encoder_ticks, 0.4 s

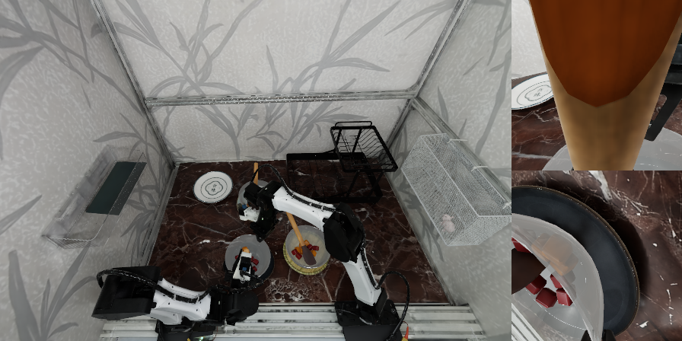R joints 47 124 107 -73 -20 -3, 242 43 91, -25 24 -94, 72 -60 -34, 6. L joints -90 73 13 34 -82 -15, 165 99 143, 99 -13 -7, -14 -97 -19, 17. Camera -132 36 904, 67 1 -75, -3 -100 -4
2586,3461,3265,1218,1819,2016,6,1023,2881,2193,2434,1119,1873,17

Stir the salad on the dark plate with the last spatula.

2586,3461,3265,1218,1819,2016,2,870,2836,2156,2470,1114,1875,0
